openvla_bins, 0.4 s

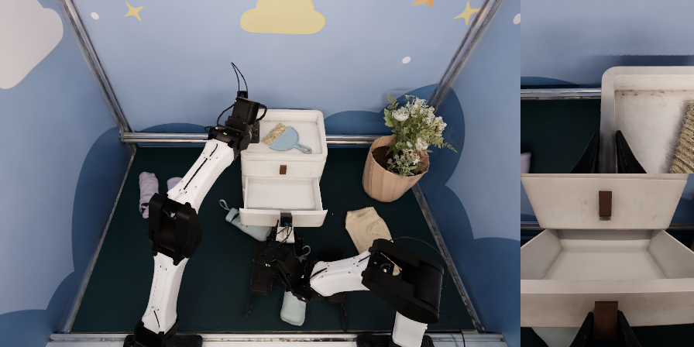R 68 154 862, 1 -61 80, 100 2 0, 21. L -51 -147 917, 1 -29 96, 100 2 0, 15. Camera 885, 1 -64 -77

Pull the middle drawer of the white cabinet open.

127 128 127 128 130 128 127 128 128 128 128 128 128 0
